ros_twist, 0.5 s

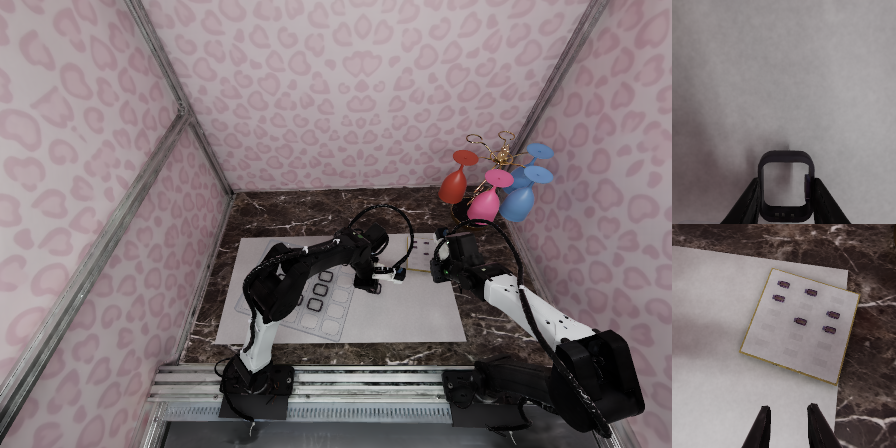R 315 -221 108, 57 12 -81, 21 -98 0, 27. L 273 -27 46, -9 -31 -95, -98 18 3, 37. Camera -117 36 887, 60 6 -79, 4 -100 -5

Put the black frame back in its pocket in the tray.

right_twist: {linear: {x: 0.000, y: 0.000, z: 0.000}, angular: {x: 0.00, y: 0.00, z: 0.00}}
right_gripper: {position: 0.030}
left_twist: {linear: {x: 0.016, y: 0.138, z: 0.013}, angular: {x: -0.02, y: -0.04, z: -0.06}}
left_gripper: {position: 0.000}
